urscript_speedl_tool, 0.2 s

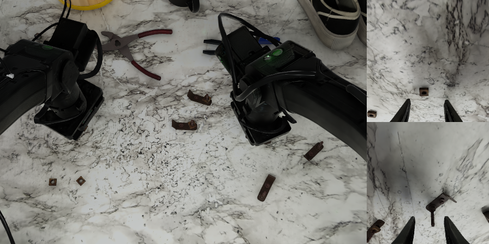R 117 819 291, -2 100 2, 41 2 -91, 37. L -203 828 307, 1 100 2, 50 -2 87, 43. Camera 858, -1 94 35, 100 1 0

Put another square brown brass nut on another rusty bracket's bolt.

speedl(in_tool([0.000, 0.004, 0.004, -0.02, 0.00, 0.00]), a=5) # right
rq_move(147) # right
speedl(in_tool([0.000, -0.006, 0.024, 0.04, 0.01, 0.00]), a=5) # left
rq_move(132) # left
